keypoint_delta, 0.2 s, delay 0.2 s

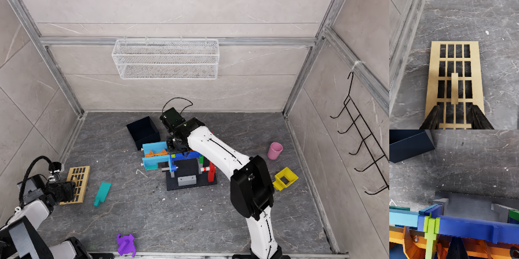R -65 709 507, -16 90 42, 97 7 23, 0. L -511 811 386, -9 71 70, 99 0 13, 35. Camera 873, 0 76 65, 100 0 0

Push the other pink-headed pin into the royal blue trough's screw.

R502476503501500500501500500 L500500500496500499505500500
